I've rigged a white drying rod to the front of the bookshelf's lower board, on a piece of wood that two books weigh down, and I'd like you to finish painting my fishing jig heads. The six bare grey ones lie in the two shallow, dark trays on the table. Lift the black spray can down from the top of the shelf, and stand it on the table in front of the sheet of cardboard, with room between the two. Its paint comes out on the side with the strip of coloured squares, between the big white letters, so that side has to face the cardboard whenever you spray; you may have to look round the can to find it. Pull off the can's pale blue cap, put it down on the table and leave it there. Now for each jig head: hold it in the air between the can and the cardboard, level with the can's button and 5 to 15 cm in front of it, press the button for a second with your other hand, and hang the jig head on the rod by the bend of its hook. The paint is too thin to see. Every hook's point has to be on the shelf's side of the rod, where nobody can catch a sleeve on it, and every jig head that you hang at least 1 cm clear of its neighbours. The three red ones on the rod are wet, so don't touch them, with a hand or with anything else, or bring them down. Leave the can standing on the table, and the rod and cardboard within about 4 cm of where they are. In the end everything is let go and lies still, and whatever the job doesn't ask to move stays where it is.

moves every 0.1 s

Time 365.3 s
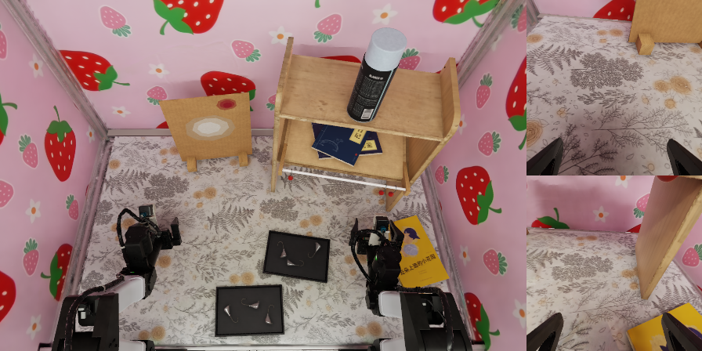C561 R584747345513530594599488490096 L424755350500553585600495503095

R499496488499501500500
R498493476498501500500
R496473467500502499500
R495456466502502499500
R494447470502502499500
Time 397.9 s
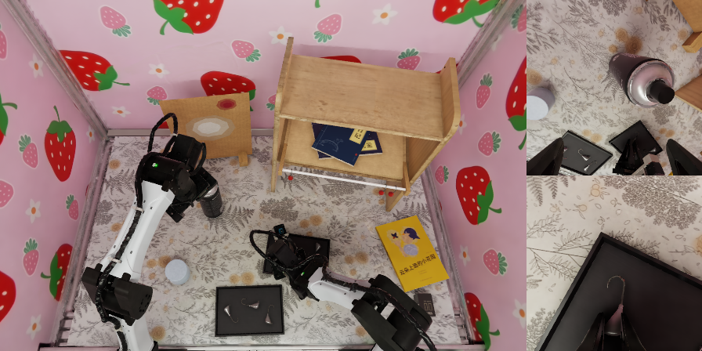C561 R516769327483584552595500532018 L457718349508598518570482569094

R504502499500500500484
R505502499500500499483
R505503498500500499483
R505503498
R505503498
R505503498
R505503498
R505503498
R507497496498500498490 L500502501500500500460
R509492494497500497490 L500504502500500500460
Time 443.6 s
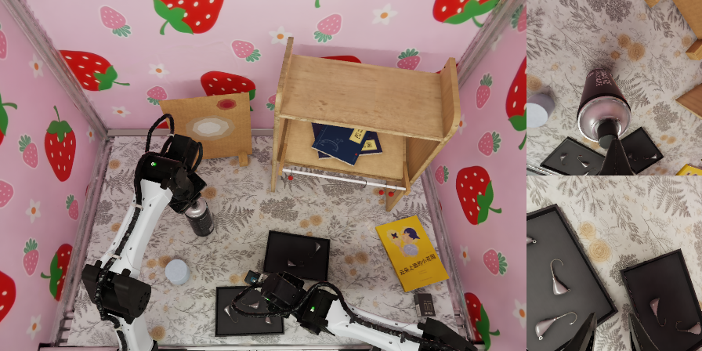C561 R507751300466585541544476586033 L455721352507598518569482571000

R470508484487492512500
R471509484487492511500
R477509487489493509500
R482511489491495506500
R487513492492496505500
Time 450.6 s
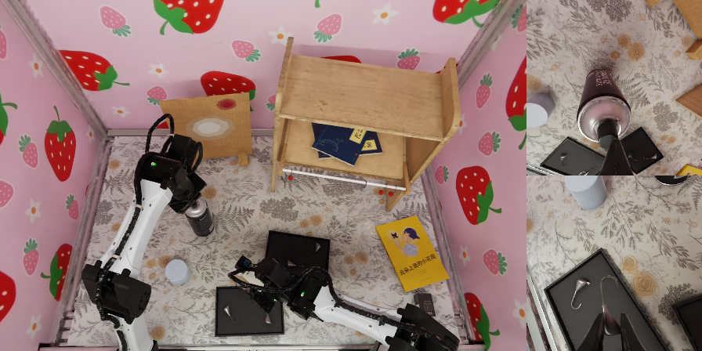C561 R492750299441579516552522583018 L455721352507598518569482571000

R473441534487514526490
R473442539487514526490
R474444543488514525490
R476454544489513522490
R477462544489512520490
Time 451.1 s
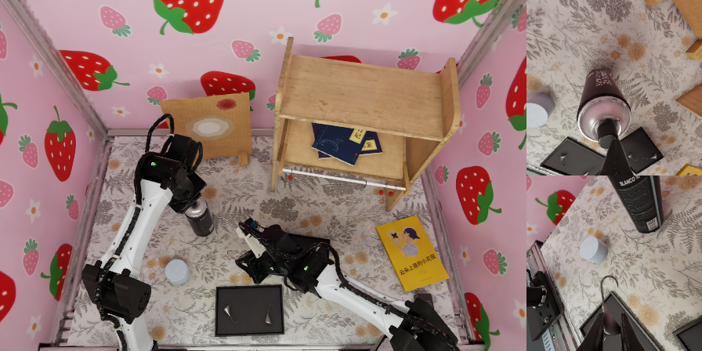C561 R486734314427566518560548564018 L455721352507598518569482571000

R479467540491510518490
R478468542493510518490
R478468545494510518490
R478468546495510518490
R478471549495510518490
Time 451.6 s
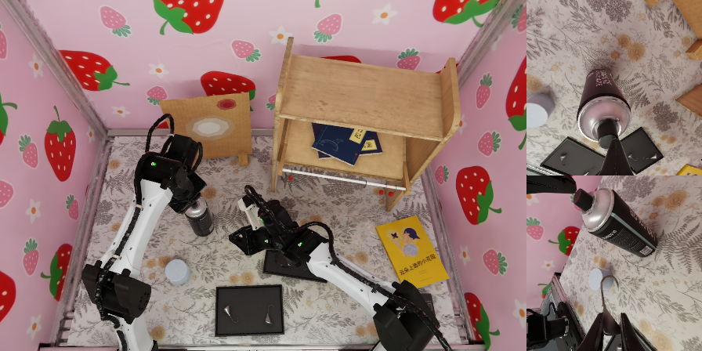C561 R481728329422560520562565545018 L455721352507598518569482571000

R478473550495510518490
R478475549496510517490
R478476550495511517490
R478476550495511518490
R478477548496510517490
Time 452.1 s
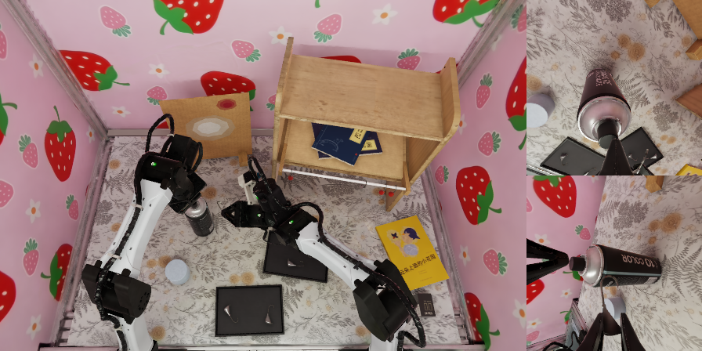C561 R475726346419553525558577525018 L455721352507598518569482571000

R479479549495510518490
R478480549494511518490
R480480544496510517490
R479482545495510517490
R479483543495510517490
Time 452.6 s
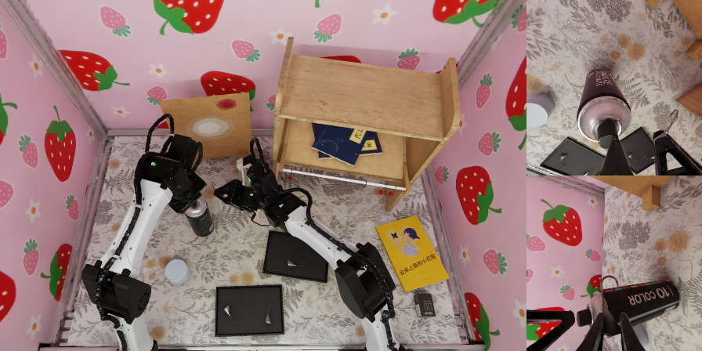C561 R469726360417546530550587506018 L455721352507598518569482571000

R479483542496509517490
R480485535499507515490
R481485528501505512490
R482483524504503511490
R483482520505503510490
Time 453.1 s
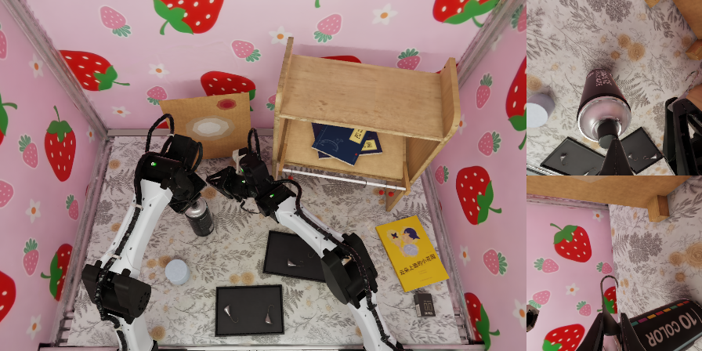C561 R463727370415541533541591494018 L455721352507598518569482571000

R485484518506502508490
R486486517506502508490
R487487516507502507490
R488489515506502506490
R487488515507502506490
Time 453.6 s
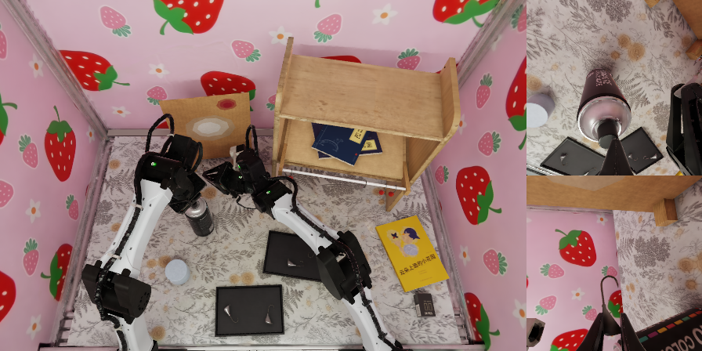C561 R460726374414538534537592492018 L455721352507598518569482571000

R488488513507502506490
R490489509507501505490
R491490507507501505490
R492489507507500505490
R492489507507500504490
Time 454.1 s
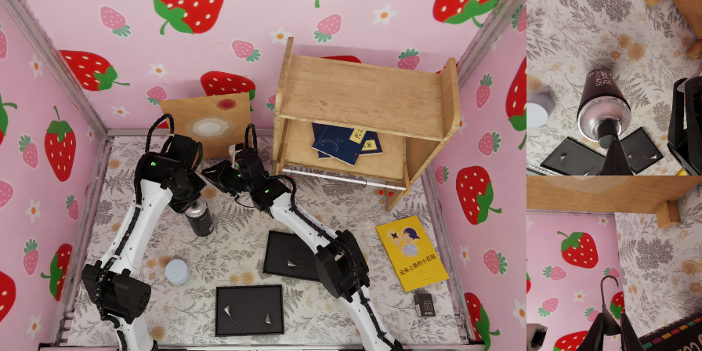C561 R459726375414537535536593491018 L455721352507598518569482571000

R492489507508500504490
R493489506507500504490
R494489504506500504490
R496490503505500503490
R498491502504500502490
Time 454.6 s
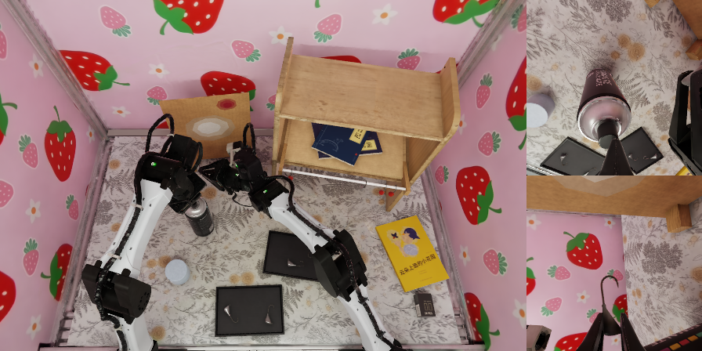C561 R457724376413533537533594495018 L455721352507598518569482571000

R499495501
R500498501
hold
hold
R501502499
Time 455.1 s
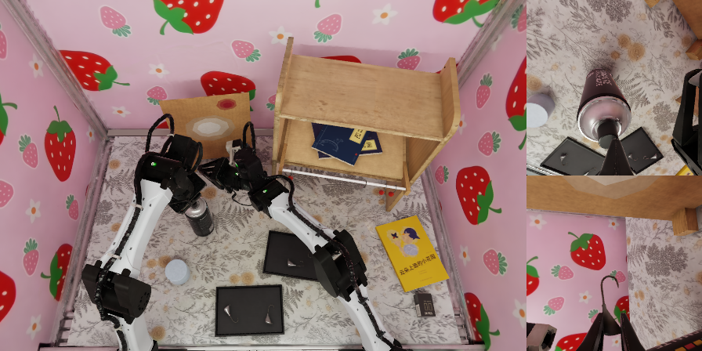C561 R457723376413531537532595497018 L455721352507598518569482571000

R501503499
R501503499
R501503499
R501503499
R500502499
R500502499
R500503499
R501502499
R501503499
R501502499
R500502499
R500502499 L500504499
R500502499 L500508499
L499510497
L499509497499501501500
L499510496
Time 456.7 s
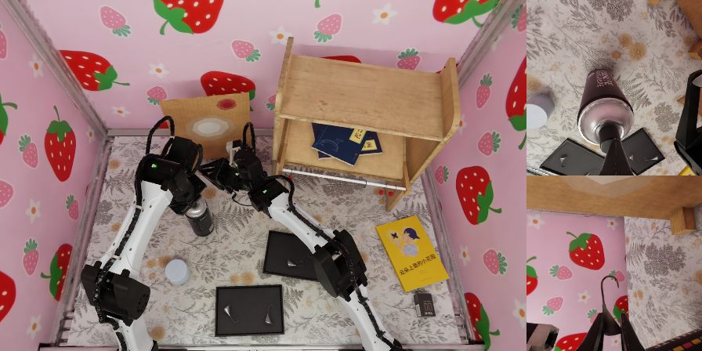C561 R457723376413532537533594497018 L455722351507598519569482571000

L499512495496500502500
L497519491492500503500
L497525488489500504500
L497525489489501503500
L496530485487501504500
L495534483485500505500
L495537481483500505500
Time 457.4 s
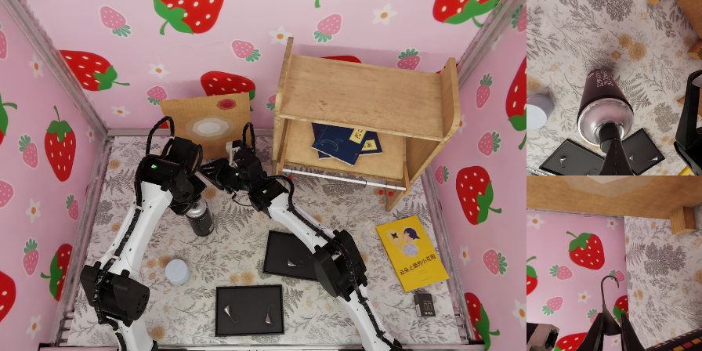C561 R457723376413532537533594497018 L455723351507598519569482571000

L495537481483500505500
L494538479482501506500
L493540477481501506500
L493542476479500506500
L493545474478500507500
L492547473477500507500
L492546473477501507500
L492547473477501507500
L492546473477500507500
L492546473477500507500
L492547473477500507500
L492546473477501507500
L492546473477501507500
L492546473477500507500
L492546473477500507500
L492546473477500507500
L492546473477501507500
L492546473477501507500
L492547473477500507500
L492546473477500507500
L492547473477500507500
L494533480483501505500
R500499500501500500490 L496520487489501504500
L497518488490500503500
R508494491506496499490 L499505494495500502500
R516489482511492499490 L500492500501500500500
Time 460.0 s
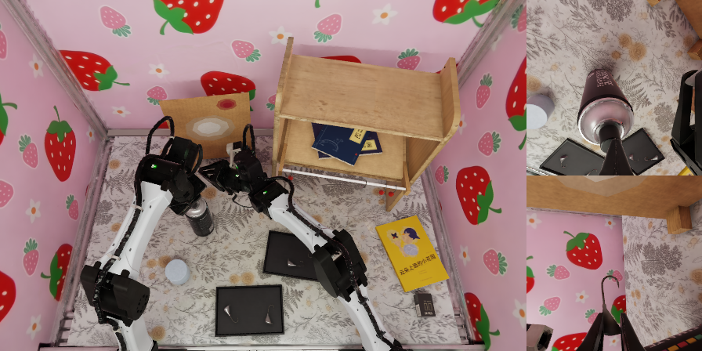C561 R458727375413534536535593496018 L455722351507598518569482571000

R516484483511492499490 L500493500
R518462480516491501490 L501494502
R520446477521491503490 L501496502
R526446471523490502490 L501498501
R529447472522493503490
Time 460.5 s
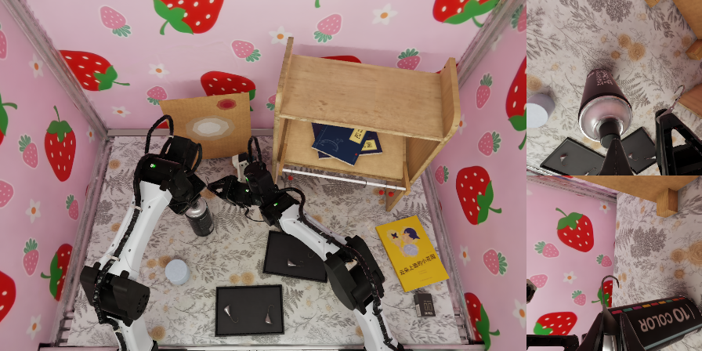C561 R465726363412536531540591510018 L455721351507598519568482570000

R531452475521495503490
R534459475519497502490
R537460482518502502490
R540459487516507503490
R543457493516511504490
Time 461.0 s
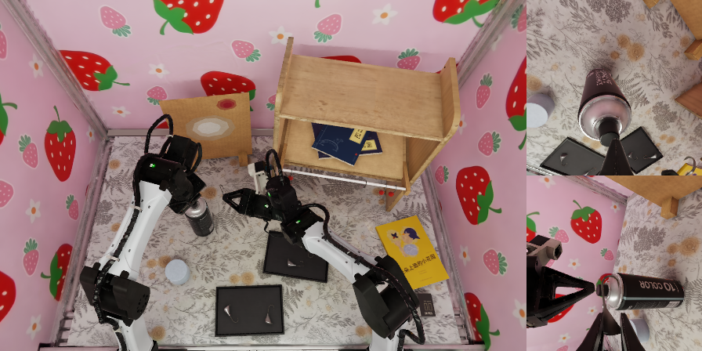C561 R478718351412532535541588523018 L455721351507598519568481570000

R532463499513509504490
R534464505512512505490
R538466506510515506490
R543470505508518506490
R546464506508520508490
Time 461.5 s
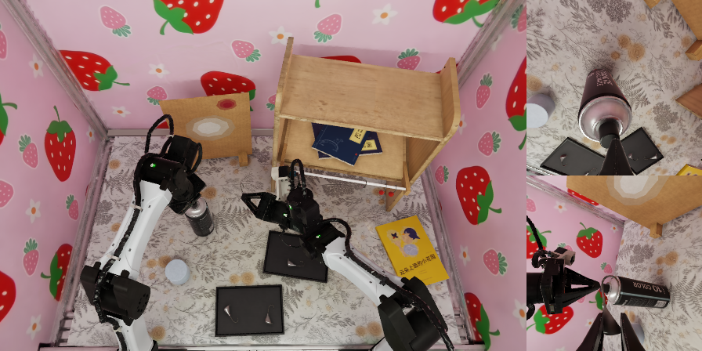C561 R491712350418527551543587524018 L454721351507598519568482571000

R547460508508522510490
R540466508507519510490
R542468510506520511490
R544470510506521513490
R537474508505517511490
